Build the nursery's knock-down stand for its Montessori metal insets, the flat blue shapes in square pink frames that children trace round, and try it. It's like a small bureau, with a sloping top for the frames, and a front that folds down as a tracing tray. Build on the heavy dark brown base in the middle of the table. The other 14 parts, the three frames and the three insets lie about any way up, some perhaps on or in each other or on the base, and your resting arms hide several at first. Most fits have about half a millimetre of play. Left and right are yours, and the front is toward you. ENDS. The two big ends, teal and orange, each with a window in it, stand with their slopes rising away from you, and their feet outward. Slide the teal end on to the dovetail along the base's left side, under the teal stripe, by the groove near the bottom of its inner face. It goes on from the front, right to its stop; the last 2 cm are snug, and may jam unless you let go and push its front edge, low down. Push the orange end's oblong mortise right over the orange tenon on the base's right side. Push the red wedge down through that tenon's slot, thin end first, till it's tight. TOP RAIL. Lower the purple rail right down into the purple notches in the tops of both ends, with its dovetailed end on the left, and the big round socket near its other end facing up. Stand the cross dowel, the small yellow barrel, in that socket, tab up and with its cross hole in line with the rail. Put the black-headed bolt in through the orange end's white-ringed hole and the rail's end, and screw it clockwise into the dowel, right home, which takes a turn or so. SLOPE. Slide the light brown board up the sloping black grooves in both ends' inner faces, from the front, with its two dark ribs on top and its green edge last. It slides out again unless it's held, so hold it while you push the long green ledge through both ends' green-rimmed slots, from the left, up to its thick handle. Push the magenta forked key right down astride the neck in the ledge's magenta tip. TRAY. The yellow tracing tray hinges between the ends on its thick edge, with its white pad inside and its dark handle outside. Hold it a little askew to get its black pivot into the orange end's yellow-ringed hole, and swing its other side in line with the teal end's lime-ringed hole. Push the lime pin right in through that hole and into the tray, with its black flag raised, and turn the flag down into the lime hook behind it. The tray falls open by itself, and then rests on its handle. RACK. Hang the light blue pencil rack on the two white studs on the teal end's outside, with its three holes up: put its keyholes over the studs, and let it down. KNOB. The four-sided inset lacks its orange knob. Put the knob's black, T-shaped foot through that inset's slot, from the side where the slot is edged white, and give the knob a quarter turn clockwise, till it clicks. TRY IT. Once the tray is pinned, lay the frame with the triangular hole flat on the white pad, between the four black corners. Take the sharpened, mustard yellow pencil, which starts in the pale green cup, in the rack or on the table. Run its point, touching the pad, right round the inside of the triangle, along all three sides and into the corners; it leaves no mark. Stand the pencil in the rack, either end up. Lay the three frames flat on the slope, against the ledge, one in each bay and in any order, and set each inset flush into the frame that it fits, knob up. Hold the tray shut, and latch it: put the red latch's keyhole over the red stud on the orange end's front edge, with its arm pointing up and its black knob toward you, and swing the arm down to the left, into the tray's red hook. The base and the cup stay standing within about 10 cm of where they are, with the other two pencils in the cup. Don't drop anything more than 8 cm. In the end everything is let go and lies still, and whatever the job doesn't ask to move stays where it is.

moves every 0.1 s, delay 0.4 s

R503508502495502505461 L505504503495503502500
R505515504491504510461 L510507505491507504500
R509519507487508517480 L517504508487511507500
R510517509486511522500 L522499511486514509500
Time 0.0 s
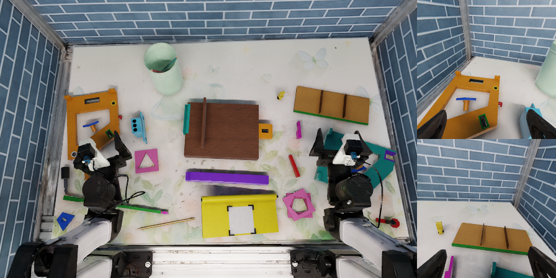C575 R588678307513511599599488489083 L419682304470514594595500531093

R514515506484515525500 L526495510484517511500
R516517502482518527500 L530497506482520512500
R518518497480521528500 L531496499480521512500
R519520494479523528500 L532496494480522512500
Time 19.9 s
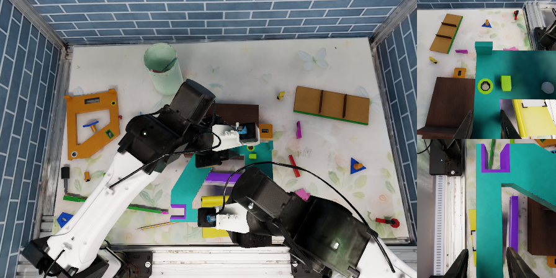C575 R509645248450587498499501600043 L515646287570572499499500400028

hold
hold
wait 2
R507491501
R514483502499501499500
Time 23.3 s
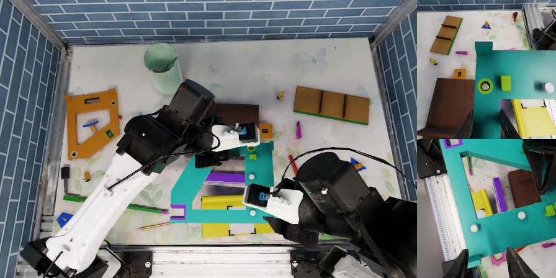C575 R534633255454588515536503593043 L515646287570571499499500400028

R551522522501534496500 L485510498475475500490
R551524521501534497500 L481513497470470500490
R552524520501534497500 L480514497468468500490
R552523520502534497500 L480515496467466500490
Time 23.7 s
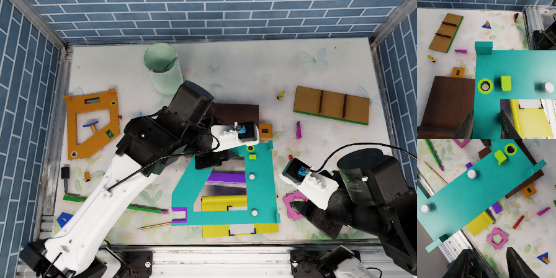C575 R549639261464590525563504577043 L514647286570571499506493400028

R552523520502533496500 L481515497466466500490
R550522519501532496500 L481516497466466500490
R549521518501531496500 L481516498466465499490
R542518515501526496500 L480516497466465499490
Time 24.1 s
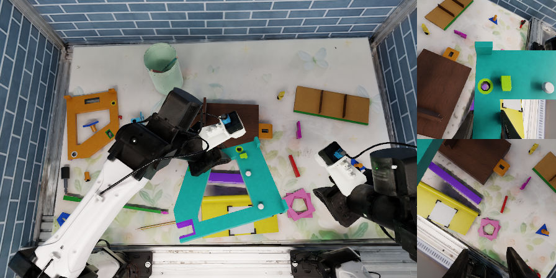C575 R567648266478591534589504546043 L507652283569572498537463415028

R536516512501522496500 L480515496467465499490
R527512509501516497500 L481514497467466499490
R522510507501513497500 L482515497467466499490
R518508505500510497500 L482515497467466499490
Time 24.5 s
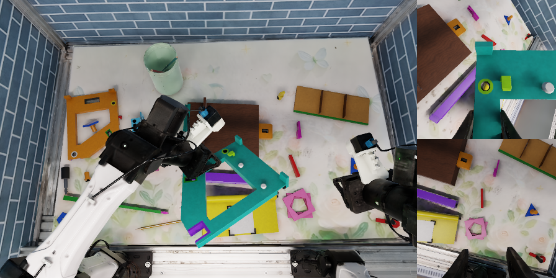C575 R579654270489592537598503521043 L501657281569573498559443443028

R515507503500509497500 L481516497467466499490
R513507502500507497500 L481516496468466499490
R511507501500506497500 L481516496468467499490
R509506501500505497500 L481516496468467499490
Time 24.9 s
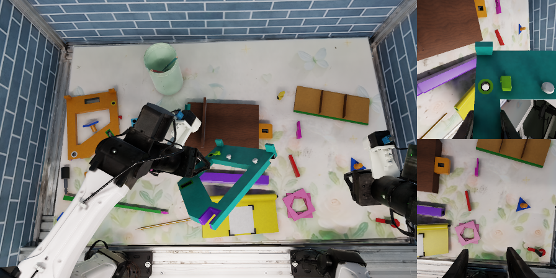C575 R586657272495592538600503507043 L494663279569573498572431492028

R508504501500504497500 L482516496468467500490
R507503501500504498500 L481517496468467500490
R506503501500504498500 L481517495468467500490
R506503501500503497500 L480518495467467499490
